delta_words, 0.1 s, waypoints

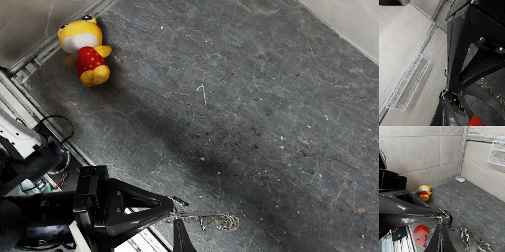R -10 383 -27, -23 21 95, 97 -1 23, 1. L -35 385 2, 99 10 10, -2 80 -59, 2. Camera 750, 0 97 26, 100 0 0

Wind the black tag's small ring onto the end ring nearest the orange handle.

R up 5 away 1 tipaway 1 tipleft 1 close 1 L right 1 down 5 near 2 tipaway 1 cw 1 tipleft 1 close 2
